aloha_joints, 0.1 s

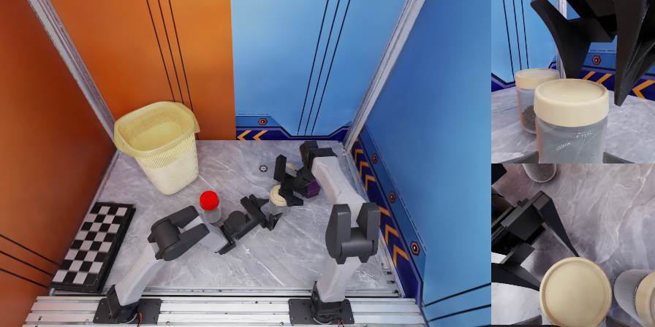R joints 4 103 89 -67 -29 -74, 354 -237 115, 10 49 -87, 98 -18 1, 74. L joints -55 137 66 75 -4 0, 345 -178 43, 62 -78 6, -79 -62 0, 71. Camera -126 -67 881, 64 0 -77, 0 -100 0
[-0.966, 2.390, 1.145, 1.306, -0.066, 0.000, 0.97, 0.070, 1.804, 1.555, -1.172, -0.500, -1.290, 1.00]

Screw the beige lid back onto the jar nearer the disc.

[-0.976, 2.390, 1.140, 1.287, -0.058, -0.005, 0.82, 0.084, 1.805, 1.560, -1.162, -0.498, -1.266, 0.99]
